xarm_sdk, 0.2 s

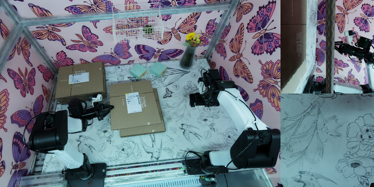R 295 -304 147, 24 1 -97, -1 -100 -1, 94. L 299 172 132, 27 -96 -6, 7 -4 100, 6. Camera -82 12 876, 53 0 -85, -4 -100 -3
right.set_servo_cartesian([295.2, -303.7, 147.0, -179.3, -14.0, -0.6])
right.set_gripper_position(841)
left.set_servo_cartesian([299.3, 172.1, 132.2, 93.4, 3.4, 16.0])
left.set_gripper_position(56)

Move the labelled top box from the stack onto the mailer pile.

right.set_servo_cartesian([295.2, -304.1, 147.0, -179.5, -14.0, -0.6])
right.set_gripper_position(850)
left.set_servo_cartesian([298.1, 171.0, 151.2, 92.4, 1.0, 15.3])
left.set_gripper_position(0)
